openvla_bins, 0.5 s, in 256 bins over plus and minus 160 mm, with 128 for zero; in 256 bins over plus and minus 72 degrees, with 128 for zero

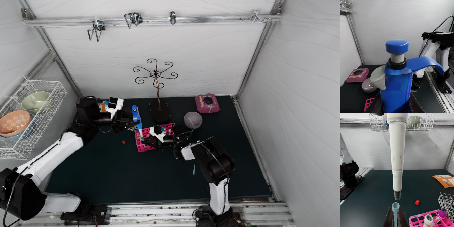R -128 139 805, -100 3 -1, -3 -77 64, 7. L -137 21 672, 100 -2 4, 4 80 -60, 32. Camera 876, -1 -64 -77

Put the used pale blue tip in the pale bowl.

214 116 140 125 154 135 0 124 138 141 113 115 121 0
